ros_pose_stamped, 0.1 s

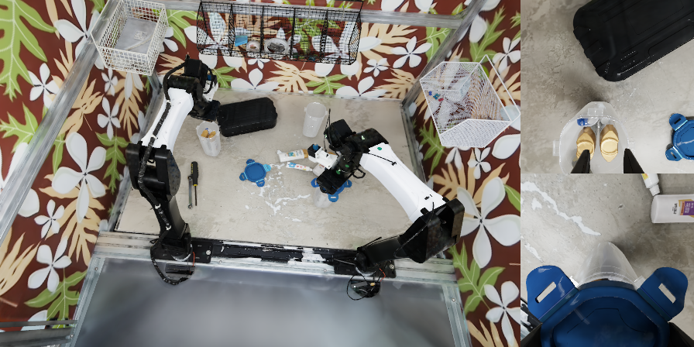R 226 -171 160, 6 7 -100, 77 -64 1, 86. L 427 251 198, 38 -11 -92, -21 -98 2, 24. Camera -178 43 944, 47 2 -88, 7 -100 2
right_pose: {position: {x: 0.2261, y: -0.1705, z: 0.1604}, orientation: {x: -0.904, y: -0.424, z: -0.043, w: 0.016}}
right_gripper: {position: 0.0860}
left_pose: {position: {x: 0.4275, y: 0.2507, z: 0.1982}, orientation: {x: 0.974, y: -0.102, z: 0.200, w: 0.034}}
left_gripper: {position: 0.0242}

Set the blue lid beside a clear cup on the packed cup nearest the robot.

right_pose: {position: {x: 0.2260, y: -0.1705, z: 0.1603}, orientation: {x: -0.904, y: -0.425, z: -0.042, w: 0.016}}
right_gripper: {position: 0.0826}
left_pose: {position: {x: 0.4269, y: 0.2353, z: 0.1972}, orientation: {x: 0.972, y: -0.117, z: 0.199, w: 0.052}}
left_gripper: {position: 0.0254}
